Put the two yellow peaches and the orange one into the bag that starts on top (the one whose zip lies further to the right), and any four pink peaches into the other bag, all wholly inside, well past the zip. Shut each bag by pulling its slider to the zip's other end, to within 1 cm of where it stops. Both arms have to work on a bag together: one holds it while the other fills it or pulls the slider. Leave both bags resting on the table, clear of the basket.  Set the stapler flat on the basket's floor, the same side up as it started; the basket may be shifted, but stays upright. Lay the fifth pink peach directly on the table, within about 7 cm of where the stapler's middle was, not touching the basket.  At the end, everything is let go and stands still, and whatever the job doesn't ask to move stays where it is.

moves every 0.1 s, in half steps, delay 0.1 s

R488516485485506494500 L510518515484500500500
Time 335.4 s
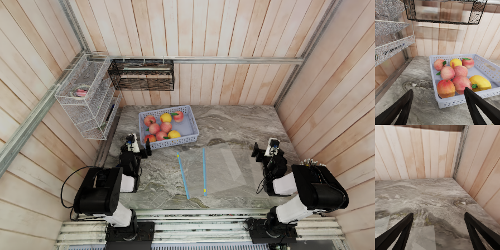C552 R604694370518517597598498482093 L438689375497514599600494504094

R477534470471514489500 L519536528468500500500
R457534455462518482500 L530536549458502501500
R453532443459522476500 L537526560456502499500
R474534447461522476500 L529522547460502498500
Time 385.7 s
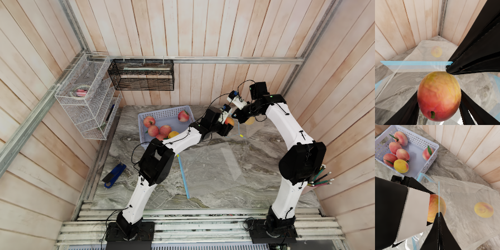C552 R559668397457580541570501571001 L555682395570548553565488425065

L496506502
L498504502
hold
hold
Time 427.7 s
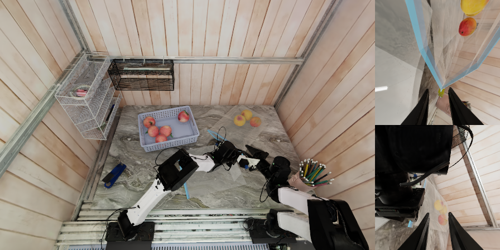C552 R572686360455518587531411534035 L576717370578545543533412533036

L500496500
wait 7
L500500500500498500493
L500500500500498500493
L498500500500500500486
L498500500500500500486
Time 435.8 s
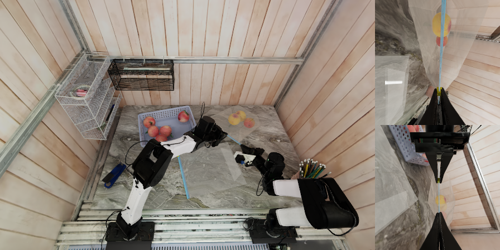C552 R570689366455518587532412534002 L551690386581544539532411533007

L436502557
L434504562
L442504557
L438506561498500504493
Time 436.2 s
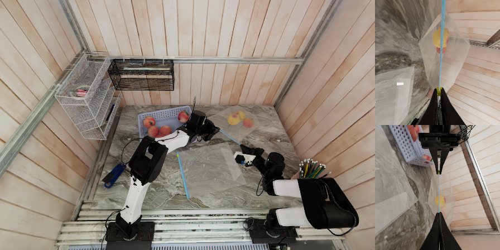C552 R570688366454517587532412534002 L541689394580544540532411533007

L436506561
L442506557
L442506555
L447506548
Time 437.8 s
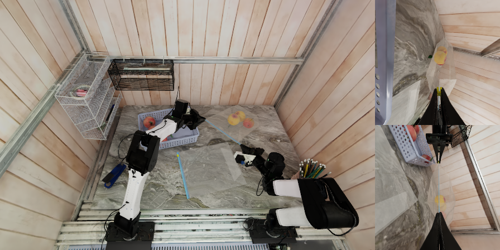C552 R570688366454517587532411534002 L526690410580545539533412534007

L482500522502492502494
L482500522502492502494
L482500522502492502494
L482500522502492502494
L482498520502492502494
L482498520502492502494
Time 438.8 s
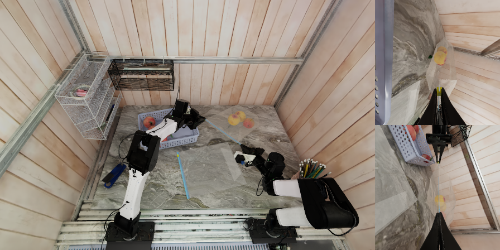C552 R570688366455517588532411534001 L522690414578546543532412535017

R498502498 L508496495
R496502498 L539496473500512496500
R496502498 L552496464498516496500
R496502498 L539496469498514496500
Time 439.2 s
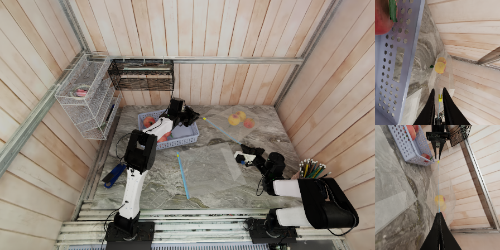C552 R570688366455517588532411534002 L520690416576546547532412534015

R496502498 L516498482498510496515
R496502498 L498500496498504498515
L490500501498500498508
L490502503
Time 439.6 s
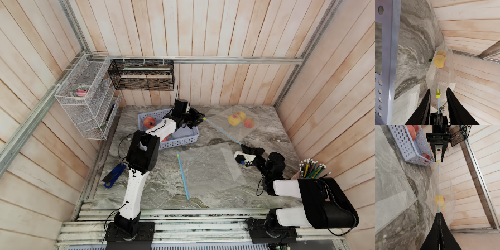C552 R570688366455517588532411534002 L524689413579545542532411533029

L492502503
L496502500
L478488484498502502517
L456476467498504504517
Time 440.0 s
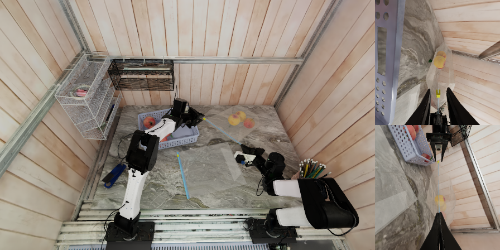C552 R570688366455517588532411534002 L523689414579545543532411534037

L436462453499508506509
L428452452508516515506
L433442457521524522506
R504500518500514500499 L444460464525534529507
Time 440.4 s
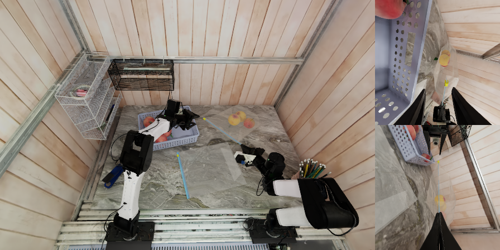C552 R570688366455517588532411534002 L512688409577549540539414532051

R508500535502530502499 L450484465526538535500
R508500553502546502499 L452496471524540538506
R512488569508558501499 L453498475526540537500
R513480581510564501499 L453506475524540538506
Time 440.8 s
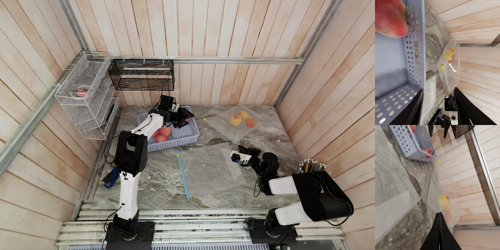C552 R567694370466522591535413534002 L504685408575557534556418513058

R514482585512568501499 L451518477523538540500
R509500581506568501499 L451530477519538540505
R505516578500564504499 L449534480519538542500
R506528572494560505499 L448534482519536542505
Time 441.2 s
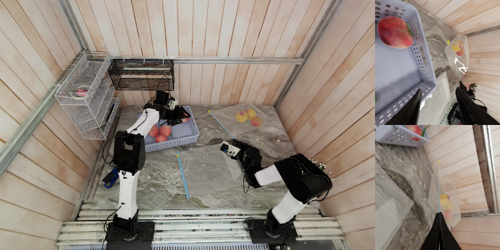C552 R563697382491523597541412525002 L497685407570565530569428491064

R506538568489558507499 L446530482519536542500
R511532545489544505499 L458524483514526533500
R509542543485542506499 L458522485514526533500
R505550546483540506499 L456524485516528534500
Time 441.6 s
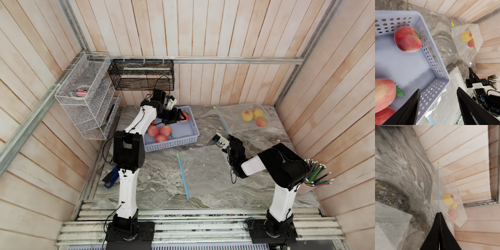C552 R561701391510527596548414519002 L491688406564572527577442474067

R502548540484534504499 L465518490513524529500
R492546535486524504499 L459518493516524532508
R486544534487518506499 L455520493516526534507
R491538525488512503499 L449522492519530540507
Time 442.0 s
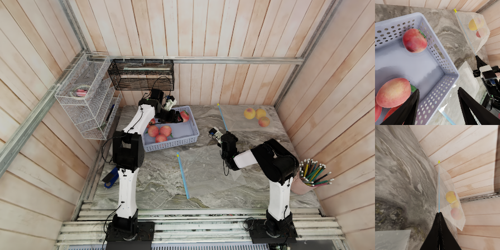C552 R559703399522529593552415513001 L486689406557577527580455460074

R495536513488508503499 L443520492521532542500
R502534496488504503499 L441522493521534542506
R500532496490502503499 L441520493523534544500
R500530496490502503499 L441516493523536544506
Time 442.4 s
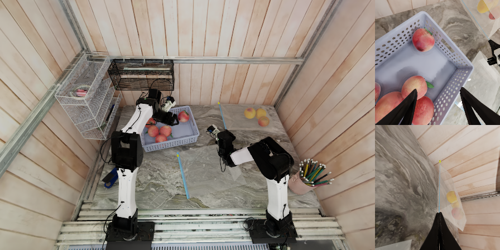C552 R558704401525529592552416513002 L478691407547583530579475443081

R500528496490502503499 L443514490523534544500
R500524496492502503499 L458506489516526532500
R500518498494502503499 L460498488515524530500
R500510498 L465484492519522526500
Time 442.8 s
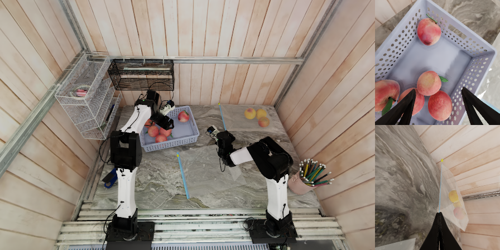C552 R558707401525533591553417515002 L472696406538588530572492431084

L463482490519520526500
L469476491516516520500
L475472493516512516507
R500496502 L479472490514510515507
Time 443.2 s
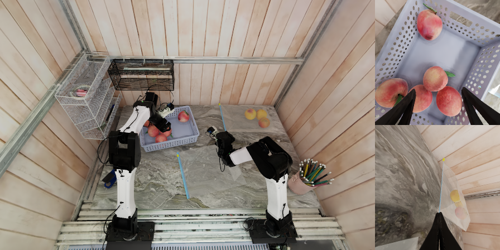C552 R559708401526534590554417516002 L468698406532589532566503425087

R500496502 L478478484510508513500
R498494502 L478478484510508513500
R498494502 L478478486507506511500
R500496502 L483476488507504509500
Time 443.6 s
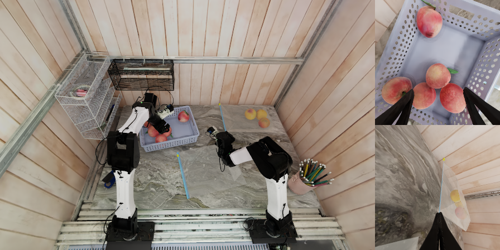C552 R559708401526534590554417516002 L466699405529590533562508422091

R500494502 L489472491507502505500
R498494502 L491472489505500506500
R498496502 L493472489
R498496502 L493472489
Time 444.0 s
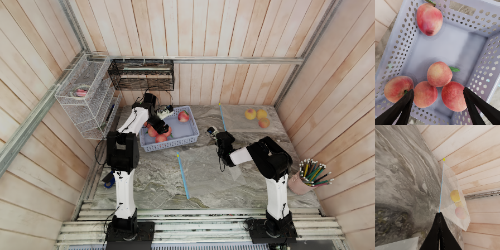C552 R559708400526534590554417516002 L465699405528590533562510422091

R498496502 L495472489
R498496502 L497474490
R498496502 L497486490
R500496502 L499502490
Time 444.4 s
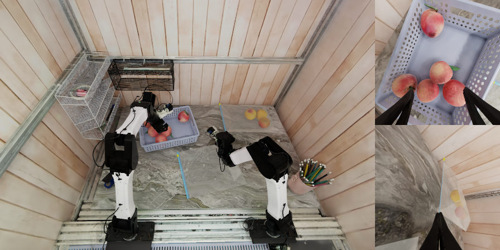C552 R559708400526534590554417516002 L464694405527589537562513423091

R498496502 L501512492
R498496502 L501512494
R498496502 L502506498
R500496502 L502506500
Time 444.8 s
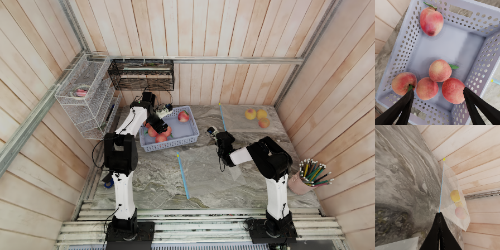C552 R559708400526534590554417516002 L464694403526590535562512422091

R498496502 L502504502
R498496500 L502504502
R498496502 L502504502
R500496502 L500504502
R500496502 L500504502
L500504502
L502504502
L502504502
L500504502
L500504502
L500504502
L500504502
R500498500500500500534
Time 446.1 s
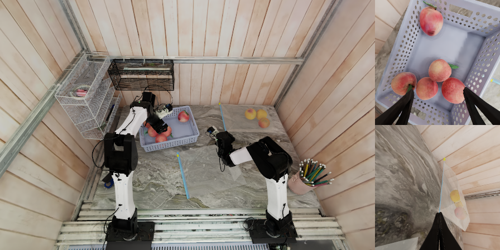C552 R558708401525534591554417516002 L464694403526590535562512422091

R500498500500500500534
R500498500500500500523
hold
hold
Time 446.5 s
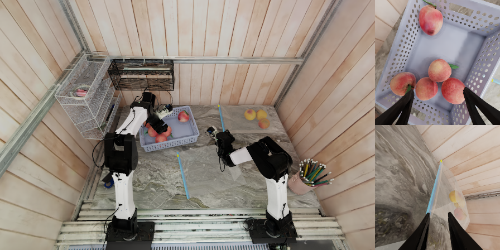C552 R558708401525534591554417516034 L464695403526590535562512422091

hold
R507492471496504498500
R514484442492508497500
R516484442492508497500
R498476432490510501500
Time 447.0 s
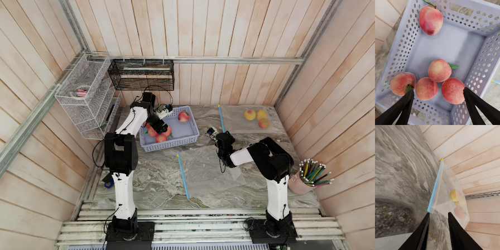C552 R558707396525536590553417518034 L464695403526590535562512422091

R484478429486512504500
R477486418482512502500
R472486415482512502500
R475484416482512502500
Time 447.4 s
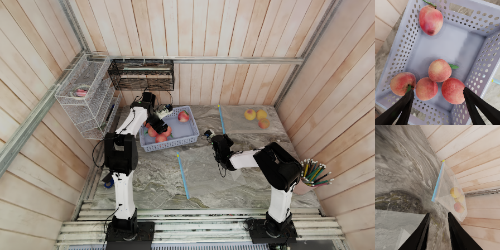C552 R551703387525541588556420522034 L464695403526590535562512422091

R473478421484514504500
R469470423487514506500
R467468423489514505500
R471472423489514505500
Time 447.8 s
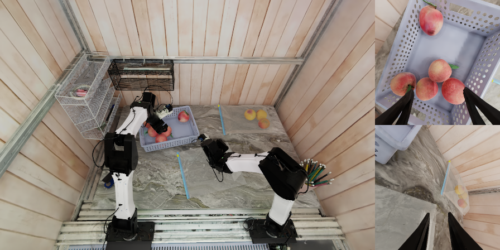C552 R541700376523548584559424527034 L464695404526590535562512422091

R473478421489514505500
R475482420491514505500
R477480422491514505500
R477486422490514503500
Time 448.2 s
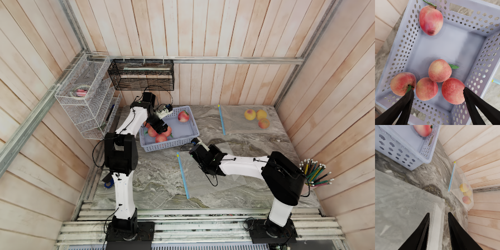C552 R531697366521554581564430531034 L464695404526590535562512422091

R477492422490512503500
R477502424490512501500
R479516422488512497507
R479522422487512495507
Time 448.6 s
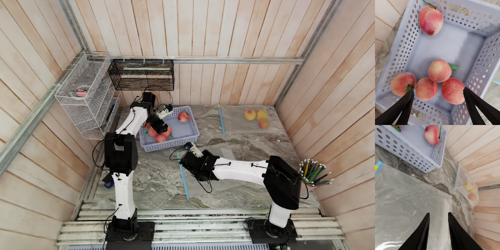C552 R521695355518559579570436532037 L464695404526590535562512422091

R477524422488510497500
R477522422486510498500
R475522422486508498500
R475522422486508498500
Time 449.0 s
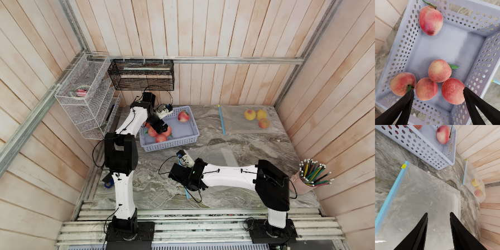C552 R512697344516564575573441535041 L464695404527590535562512422091

R496518444489508493500
R496518444489508493506
R491518441489508493506
R481518436487506495500
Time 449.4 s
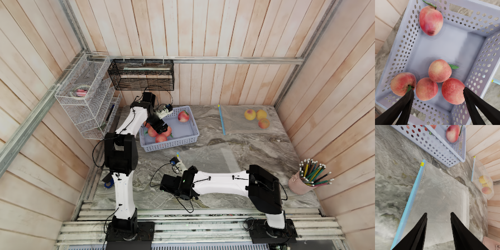C552 R505699335514568572575445537046 L464695404527590535562512422091

R492518445489504491500
R497514454491504491500
R500512466495504491500
R497510470497502490500
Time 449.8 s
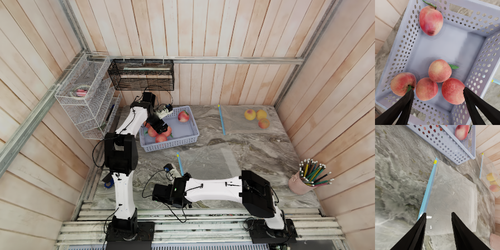C552 R498701327511572569577450539046 L464695404527590535562512422091

R501510472497500488500
R503508472499498488500
R508508479499500488500
R510508485499500488500
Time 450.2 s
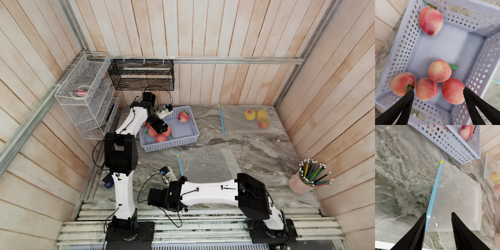C552 R494701323509573568578452541046 L464695404527590535562512422091

R511508487499502488500
R512508485499500488500
R510506485499500488500
R515506486500500486500
